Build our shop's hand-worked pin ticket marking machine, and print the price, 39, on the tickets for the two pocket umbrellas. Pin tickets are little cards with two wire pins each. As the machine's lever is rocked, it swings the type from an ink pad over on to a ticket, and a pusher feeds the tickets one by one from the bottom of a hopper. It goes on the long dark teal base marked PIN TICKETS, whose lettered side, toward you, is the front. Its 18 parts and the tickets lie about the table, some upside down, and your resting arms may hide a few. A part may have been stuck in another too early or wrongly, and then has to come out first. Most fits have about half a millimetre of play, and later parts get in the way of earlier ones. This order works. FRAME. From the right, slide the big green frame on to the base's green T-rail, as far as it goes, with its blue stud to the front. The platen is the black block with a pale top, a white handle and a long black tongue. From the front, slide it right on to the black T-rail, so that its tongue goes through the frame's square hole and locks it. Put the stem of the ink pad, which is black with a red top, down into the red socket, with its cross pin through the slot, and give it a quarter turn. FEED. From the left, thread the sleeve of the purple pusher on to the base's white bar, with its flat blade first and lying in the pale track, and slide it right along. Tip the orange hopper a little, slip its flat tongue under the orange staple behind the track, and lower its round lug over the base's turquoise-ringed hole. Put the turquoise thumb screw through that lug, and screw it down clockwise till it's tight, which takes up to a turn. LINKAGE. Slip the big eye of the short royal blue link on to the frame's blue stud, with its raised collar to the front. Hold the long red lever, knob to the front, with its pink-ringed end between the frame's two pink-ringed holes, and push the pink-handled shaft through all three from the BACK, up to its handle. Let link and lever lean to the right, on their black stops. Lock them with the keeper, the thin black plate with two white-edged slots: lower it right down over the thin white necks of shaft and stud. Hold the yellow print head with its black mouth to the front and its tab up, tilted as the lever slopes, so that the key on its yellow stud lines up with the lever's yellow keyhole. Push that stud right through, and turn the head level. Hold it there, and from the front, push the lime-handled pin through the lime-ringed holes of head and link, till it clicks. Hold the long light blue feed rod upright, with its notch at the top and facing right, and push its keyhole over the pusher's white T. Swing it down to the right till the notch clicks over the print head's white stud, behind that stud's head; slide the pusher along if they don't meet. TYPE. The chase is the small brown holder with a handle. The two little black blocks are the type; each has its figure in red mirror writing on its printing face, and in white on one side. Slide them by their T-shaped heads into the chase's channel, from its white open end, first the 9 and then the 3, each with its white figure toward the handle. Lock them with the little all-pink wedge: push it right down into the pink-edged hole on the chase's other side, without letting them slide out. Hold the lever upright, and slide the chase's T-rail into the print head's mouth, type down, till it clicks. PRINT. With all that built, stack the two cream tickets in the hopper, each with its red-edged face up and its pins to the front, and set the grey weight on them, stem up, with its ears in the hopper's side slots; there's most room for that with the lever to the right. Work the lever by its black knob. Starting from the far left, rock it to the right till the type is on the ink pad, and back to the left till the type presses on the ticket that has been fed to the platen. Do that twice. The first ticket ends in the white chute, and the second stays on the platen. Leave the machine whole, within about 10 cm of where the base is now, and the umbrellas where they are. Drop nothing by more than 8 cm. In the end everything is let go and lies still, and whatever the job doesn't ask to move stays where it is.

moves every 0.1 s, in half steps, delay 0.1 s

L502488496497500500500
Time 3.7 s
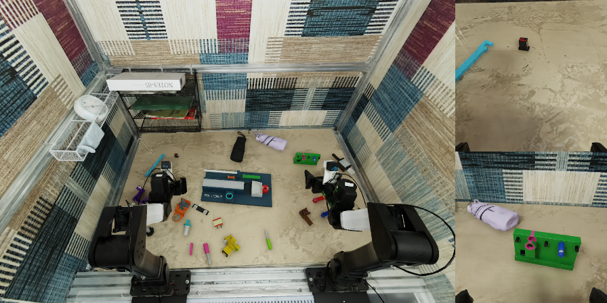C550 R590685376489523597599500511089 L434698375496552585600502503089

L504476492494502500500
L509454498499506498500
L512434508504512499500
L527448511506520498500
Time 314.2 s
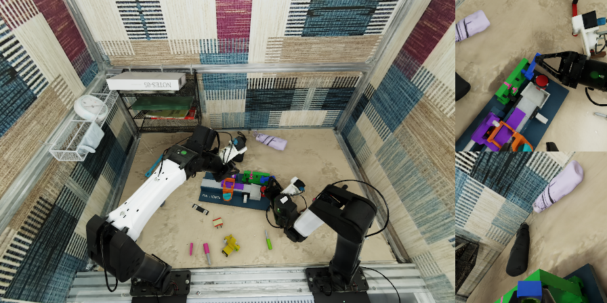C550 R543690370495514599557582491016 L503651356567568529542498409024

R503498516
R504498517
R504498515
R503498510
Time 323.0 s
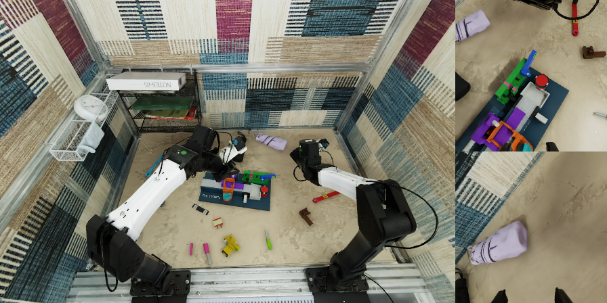C550 R579684399513559580566555449037 L503651356567568529542498409024

R547556487456498501500
R553554476454500505500
R558554464448500507500
R544546471457500508500
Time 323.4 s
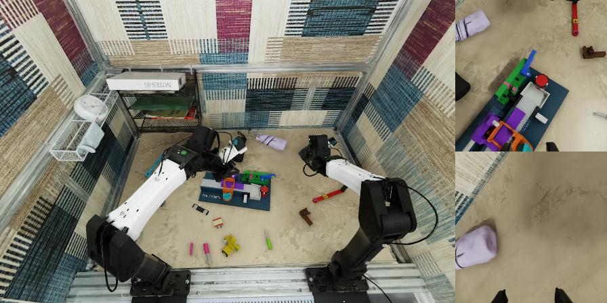C550 R588688397513574567565545438037 L503651356567568529542498409024

R553540463455502512500
R554540449449502514500
R539538456456500513500
R543532445455504517500
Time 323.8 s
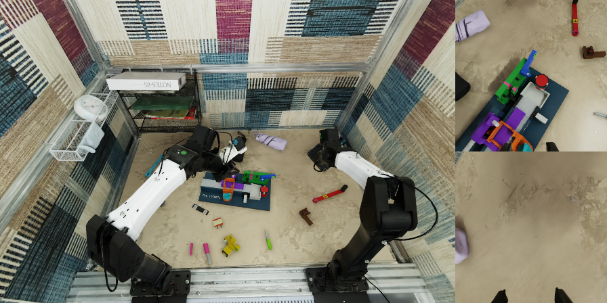C550 R598688393512584553561536429037 L503651356567568529542498409024

R544530434451504520500
R533528443459504519500
R534520435457506523500
R532516423455506527500
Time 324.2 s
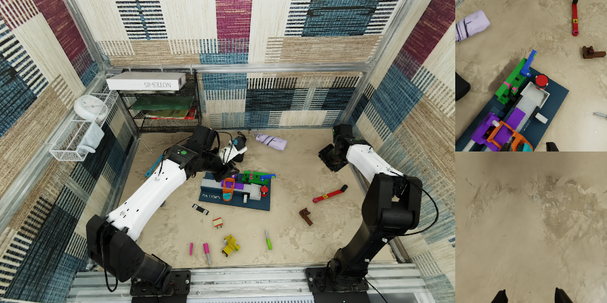C550 R606688386508592538555528421037 L503651356567568529542498409024

R524516435461504525500
R524506430461508528500
R522502421457510533500
R513504434464508528500
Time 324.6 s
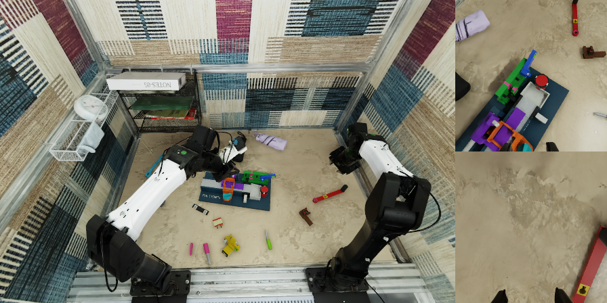C550 R612685378499597524549521416037 L503651356567568529542498409024

R513504432463510531500
R510510426460510534500
R502512443466508528500
R503524451466508528500
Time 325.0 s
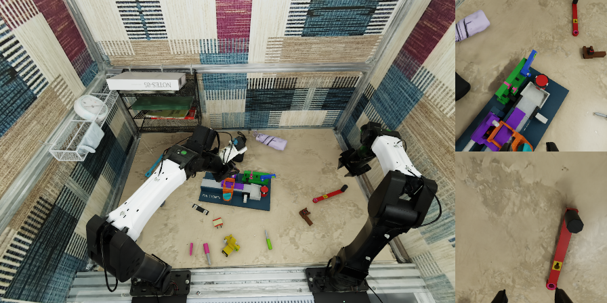C550 R617683371491599513542516411037 L503651356567568529542498409024

R501534455466510528500
R497544463468508527500
R493548470471506522500
R489544475476504518500
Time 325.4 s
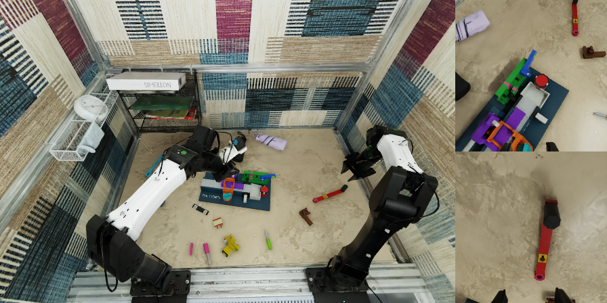C550 R619687366483598502538508408037 L503651356567568529542498409024

R487536482480502514500
R489534483483502514500
R490530485485502513500
R490532482482504513500
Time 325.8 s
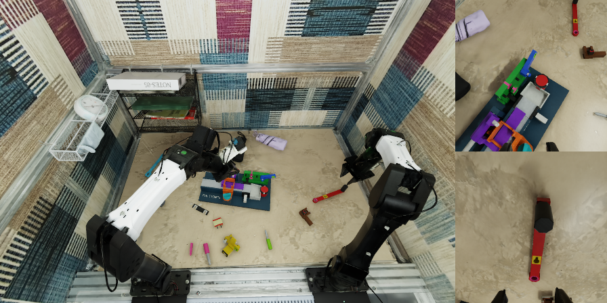C550 R618690366481598498538506408037 L503651356567568529542498409024

R489534483482502513500
R487536482482504513500
R490530482483504511500
R491524484486504512500
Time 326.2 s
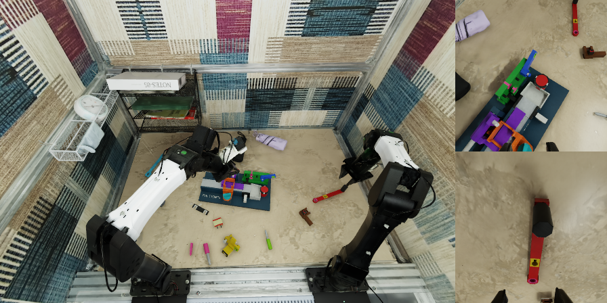C550 R618692365479598496538504408037 L503651356567568529542498409024

R491522484486504512500
R489522483486504512500
R489522483486502512500
R489522483486502512500
R490518485486502509500
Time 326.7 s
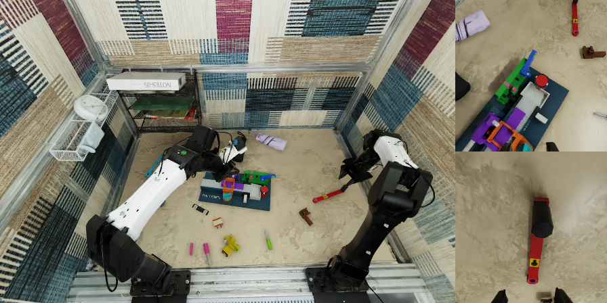C550 R618694365477597493538502407037 L503651356567568529542498409024

R494508490492502506500
R498498494
R502496499
R501496502
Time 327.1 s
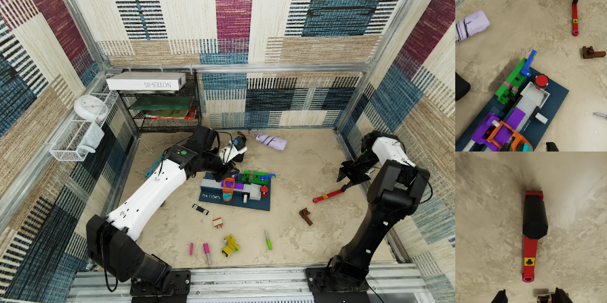C550 R617695363474596489537500407037 L503651356567568529542498409024

R501496502
R501496504
R501496504
R501498504
hold
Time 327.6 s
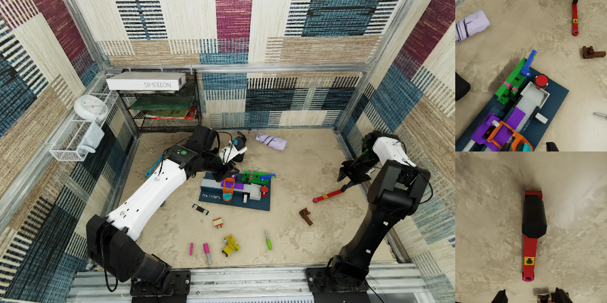C550 R617695363474596490537500407037 L503651356567568529542498409024

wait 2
R498520504502502499500
R498542510504504499500
R494558505504506499500
R489566499
R490562501
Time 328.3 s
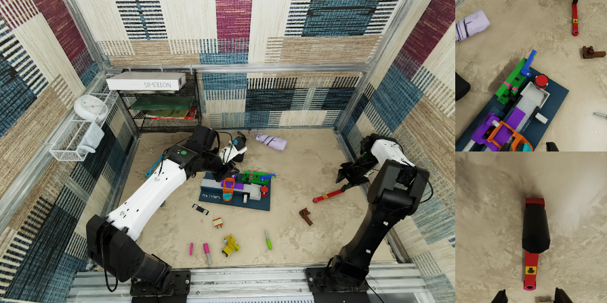C550 R616701363474596490535500406037 L503651356567568529542498409024

R491552505503504497500
R494538508
R491534505
R490534501500500500500
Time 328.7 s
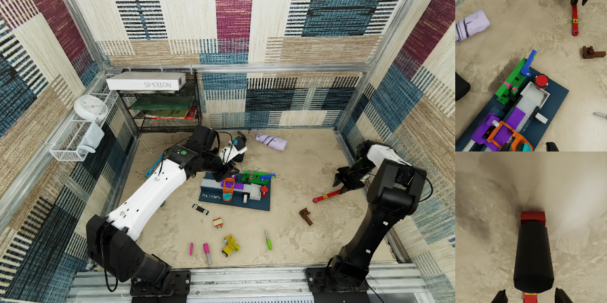C550 R616706363475596493534502406037 L503651356567568529542498409024

R490536495
R490536495
R490532495
R489530493497500503500
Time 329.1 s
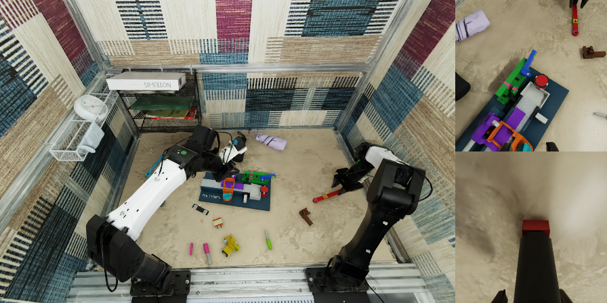C550 R616709363475597493534502406037 L503651356567568529542498409024

R489530493
R488532492494500502500
R488528492494500502500
R489524493
